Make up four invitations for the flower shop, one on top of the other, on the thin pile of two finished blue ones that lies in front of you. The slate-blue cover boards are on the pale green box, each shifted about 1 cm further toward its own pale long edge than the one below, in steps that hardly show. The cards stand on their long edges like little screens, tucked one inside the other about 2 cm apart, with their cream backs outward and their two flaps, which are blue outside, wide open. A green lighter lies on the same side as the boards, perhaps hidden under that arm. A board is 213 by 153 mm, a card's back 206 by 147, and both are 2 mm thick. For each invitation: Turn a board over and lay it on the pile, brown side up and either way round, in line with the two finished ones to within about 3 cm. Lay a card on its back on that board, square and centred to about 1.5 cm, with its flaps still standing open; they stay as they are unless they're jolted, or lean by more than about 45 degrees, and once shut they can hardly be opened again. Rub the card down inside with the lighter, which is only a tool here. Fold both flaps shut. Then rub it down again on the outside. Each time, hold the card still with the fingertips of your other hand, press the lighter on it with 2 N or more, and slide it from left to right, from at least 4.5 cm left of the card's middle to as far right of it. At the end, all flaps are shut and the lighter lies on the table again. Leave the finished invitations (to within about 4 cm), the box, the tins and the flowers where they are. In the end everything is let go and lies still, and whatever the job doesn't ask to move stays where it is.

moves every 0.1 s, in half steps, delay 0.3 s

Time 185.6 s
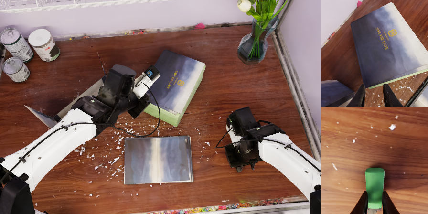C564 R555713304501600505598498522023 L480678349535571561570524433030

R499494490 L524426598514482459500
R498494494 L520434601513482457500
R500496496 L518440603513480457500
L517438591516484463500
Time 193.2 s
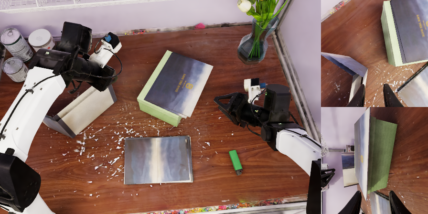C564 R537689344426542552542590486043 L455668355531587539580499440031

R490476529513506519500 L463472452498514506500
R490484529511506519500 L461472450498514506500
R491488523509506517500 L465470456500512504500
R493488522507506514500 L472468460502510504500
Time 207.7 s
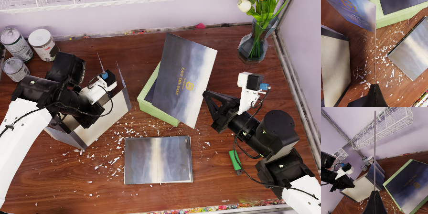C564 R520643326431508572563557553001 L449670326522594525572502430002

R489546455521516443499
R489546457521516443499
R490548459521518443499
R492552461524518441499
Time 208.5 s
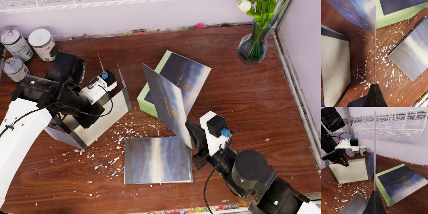C564 R509647308438516577578505562001 L449670326522594525572502430002

R492564469526516441499
R492562471526514441499
R490558471525514445499
R491558475527512448499
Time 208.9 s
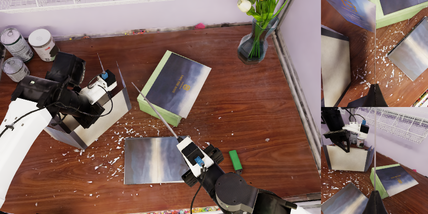C564 R505653300444520580576476560001 L449670326522594525572502430002

R491560475527512448499
R491564477525510445499
R489562477525510447499
R491566481525508447499
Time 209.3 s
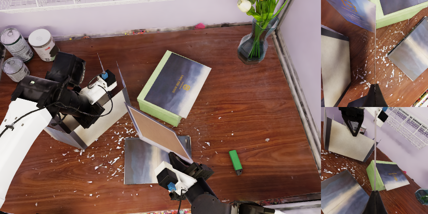C564 R500662293450525583565448555001 L449670326522594525572502430002

R491566483525506449499
R493568490523506449499
R492570492523504449499
R492574494523502447499
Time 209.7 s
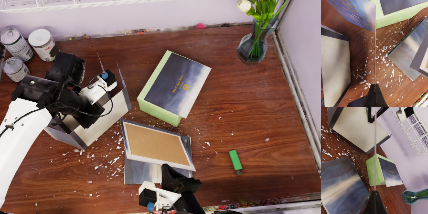C564 R496672289456528585547426548001 L449670326522594525572502430002

R492570496521502451499
R496548498518502465499
R498536502516502471499
R498526504513502477499
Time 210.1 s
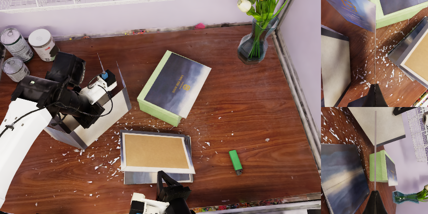C564 R494685287463531587524412541001 L449670326522594525572502430002

R498530504513504477499
R498530504511504479499
R500518504509504485499
R502512502509504490499
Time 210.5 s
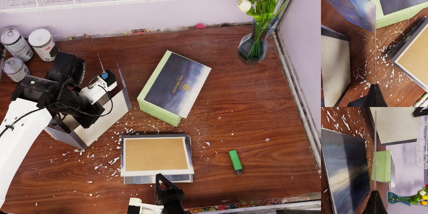C564 R492692287466532588508407537001 L449670326522594525572502430002

R504512502508506494499
R506516502506506494499
R508520502506506494499
R508518502506506496499
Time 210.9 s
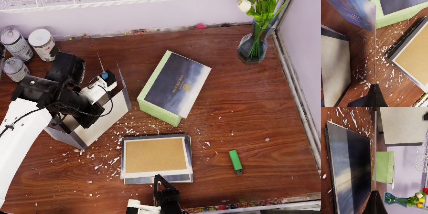C564 R491696287467532589501406534001 L449670326522594525572502430002

R508518502506506496499
R512514503504506494499
R514508503504506494499
R514506503504506494499
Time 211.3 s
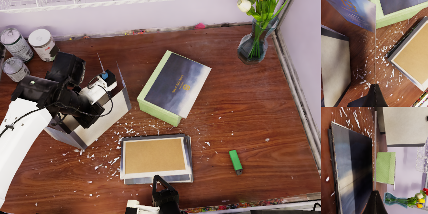C564 R491698288467532589501406534001 L449670326522594525572502430002

R514506501504506494499
R514506501504506496499
R514506501504506496499
R510508501502504496499
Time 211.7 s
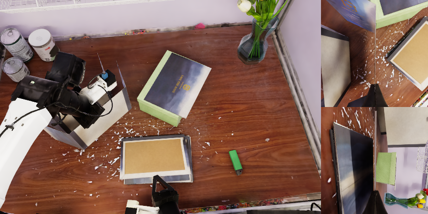C564 R491698288467532589501406534001 L449670326522594525572502430002

R508508498
R506506498
R504504498
hold
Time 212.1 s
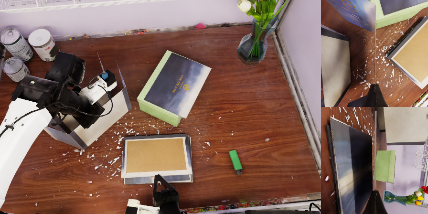C564 R492699288470530590501405532001 L449670326522594525572502430002

hold
hold
R500502500500500498540
R500502500500500498540
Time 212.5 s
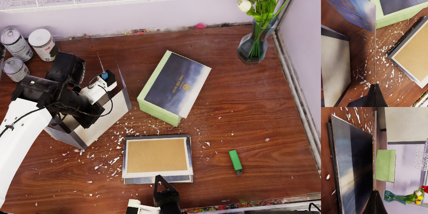C564 R492699288470530591500405532001 L449670326522594525572502430002

R500502500500498498540
R500500500500498500523
R498500500500498500516
R496498500500498500505
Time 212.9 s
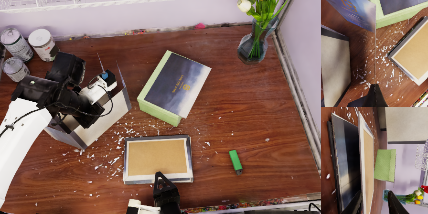C564 R492699288471530591500405532043 L449670326522594525572502430002

R496498500
R496498500
R496498500
hold
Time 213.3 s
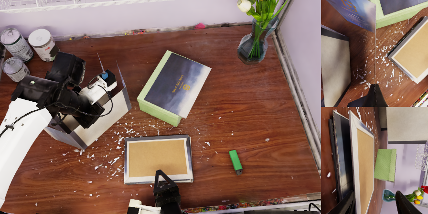C564 R493699288471530591499405532062 L449670326522594525572502430002

hold
hold
hold
R501500490
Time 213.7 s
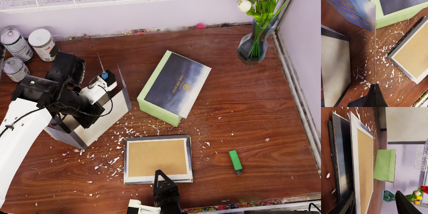C564 R492699288470530591499405531062 L449670326522594525572502430002

R503500480498502502500
R513500481492508504500
R525494487488516507500
R538486504481526513500
R549478511477532517500
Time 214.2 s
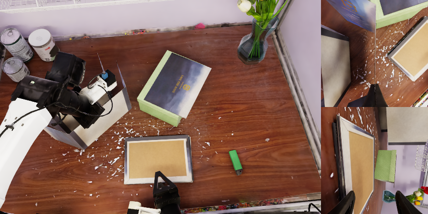C564 R492700286469531590499405532062 L449670326522594525572502430002

R561482518473536516500
R567488520469538514500 L500502498500498500500
R573492520465538514500 L499494486502496502500
R573494518463538514500 L498488474506496504500
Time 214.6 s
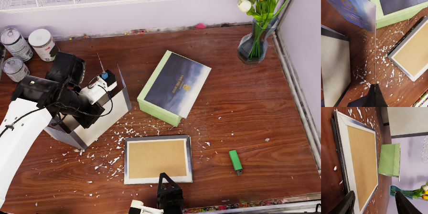C564 R496699285476537590508409540062 L449670326522594525572502430002

R571492514461538514500 L500484458515500509500
R569492514461538514500 L501486446523504513500
R568492510461536514500 L505494448531506518499
R568494510463536514500 L505498456539508520500
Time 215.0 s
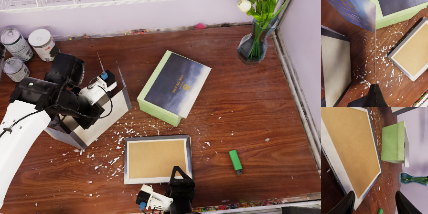C564 R505697289489549586524417551062 L449669325522594527571504430002

R568494508461536516500 L506504464543508523500
R566494508461536516500 L504506468545508525500
R564494506461536518500 L506504474549508523500
R562496504461536518500 L507504478549506523500
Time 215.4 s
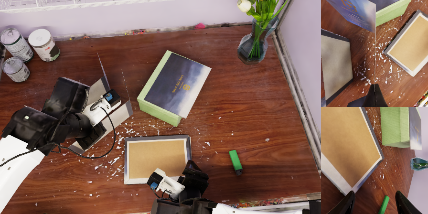C564 R514696292500563578540429558062 L452667314519590540564520425002

R562500502459536516500 L513506481551506521500
R560504502459536518500 L521504485551504519500
R560506500459534518500 L529508488553504517500
R558508497459534518500 L535508490553502515500
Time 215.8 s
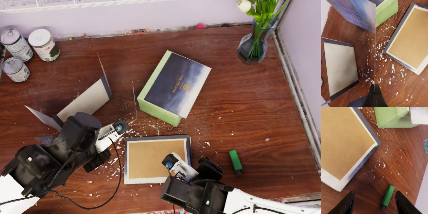C564 R523696296507576565558444559062 L455668305516581556550542425002

R554510497461532520500 L543510493553502511500
R550510497461532520500 L548510495556502509500
R548510495461530520500 L556512497556504507500
R546508495461528520500 L564516498554504507500
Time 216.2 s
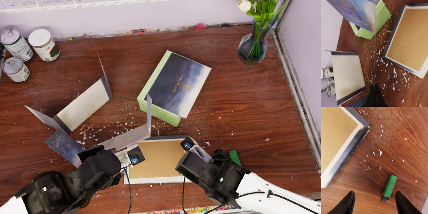C564 R533698298512587548574460554062 L462671298517569570534563430002

R529502492471518516500 L546506505542500502500
R527504490469518516500 L546504505542500502500
R531508490467518516500 L552506501542504502500
R527506492471516512500 L544510499536502504500
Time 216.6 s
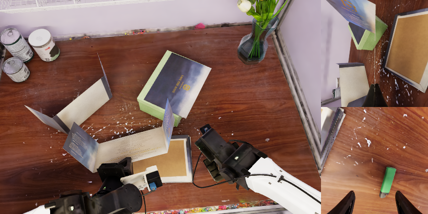C564 R542700301512594531587475542062 L473677294521554581521579442002

R532508494469518512500 L546518495536506506500
R533510492467518516500 L548516495538506504500
R536520494467522516500 L549528491536508508500
R535528492467520516500 L545534491532506508500
